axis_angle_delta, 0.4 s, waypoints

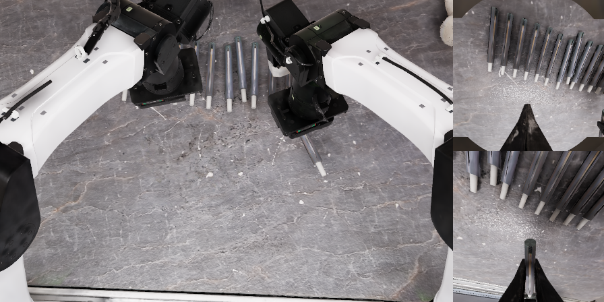R 317 -113 72, -2 -2 -100, 37 -93 1, 13. L 368 92 101, 20 -3 -98, 17 -98 7, 0. Camera 6 13 838, 33 -1 -94, -2 -100 0

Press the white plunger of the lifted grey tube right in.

right position: 2.5 -0.2 0.6; rotation: 0.00 -0.01 -1.00 54.5; gripper: 0.0
left position: -6.5 -9.3 -3.0; rotation: -0.38 -0.55 0.75 30.6
